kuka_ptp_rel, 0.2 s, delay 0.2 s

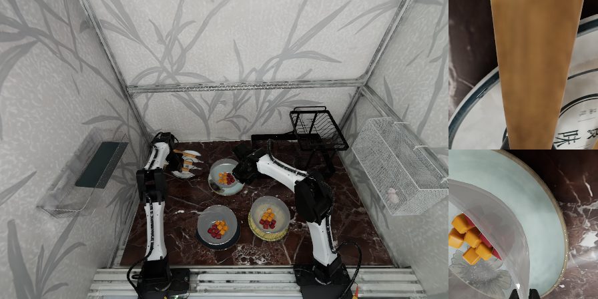R joints 34 121 100 -50 -5 75, 391 -17 90, 22 27 -94, -60 -72 -35, 7. L joints 3 148 135 -72 11 -71, 520 299 26, 11 -18 -98, 95 -27 16, 18. Camera -132 36 904, 67 1 -75, -3 -100 -4

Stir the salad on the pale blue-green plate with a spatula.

R: PTP_REL {A1 0.02, A2 0.00, A3 0.00, A4 0.00, A5 0.05, A6 0.00}
R: GRIP(1.7)
L: PTP_REL {A1 -1.15, A2 -9.83, A3 -10.18, A4 8.72, A5 1.87, A6 10.05}
L: GRIP(0.0)
